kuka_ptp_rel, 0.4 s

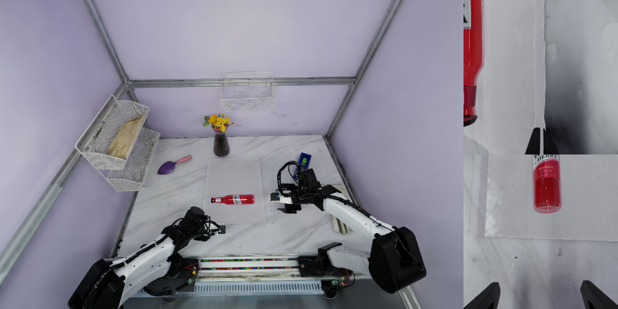R joints 18 69 41 -32 -24 -72, 248 -152 100, 31 52 -80, 93 0 36, 77. L joints -35 49 9 -11 4 60, 175 160 19, 47 -44 -77, -85 1 -52, 4. Camera -146 61 888, 65 0 -76, -2 -100 -1

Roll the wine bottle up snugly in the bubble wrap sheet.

R: GRIP(78.0)
L: PTP_REL {A1 6.91, A2 5.02, A3 13.09, A4 -19.18, A5 10.07, A6 4.43}
L: GRIP(0.0)
